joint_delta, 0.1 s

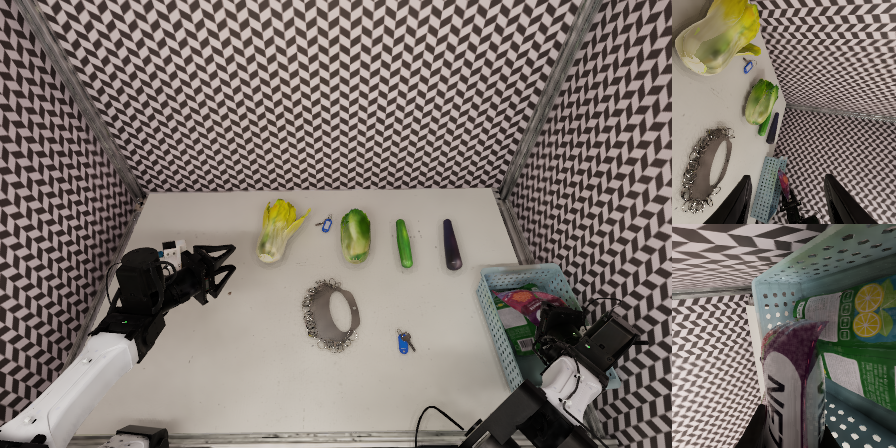R joints -53 67 31 -4 -37 63, 266 -494 124, 84 -14 -53, -52 7 -85, 25. L joints -6 64 38 7 33 -80, 344 179 220, 73 -62 -29, 24 -16 96, 54. Camera -109 -48 883, 64 0 -77, -1 -100 -1

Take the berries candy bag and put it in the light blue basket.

R497511470561502502495 L502496501503497506501
